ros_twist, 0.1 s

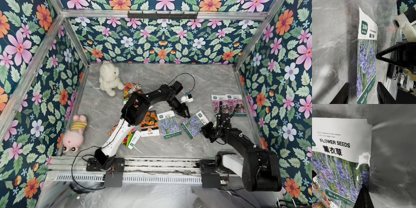R 198 -238 15, 36 39 -85, -70 -49 -52, 0. L 286 -149 41, -47 -69 -56, -47 -34 81, 41. Camera -150 37 948, 50 0 -87, 2 -100 0

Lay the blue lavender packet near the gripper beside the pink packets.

right_twist: {linear: {x: 0.000, y: 0.000, z: 0.000}, angular: {x: 0.00, y: 0.00, z: 0.00}}
right_gripper: {position: 0.000}
left_twist: {linear: {x: -0.027, y: -0.035, z: -0.013}, angular: {x: 0.00, y: 0.00, z: 0.00}}
left_gripper: {position: 0.042}
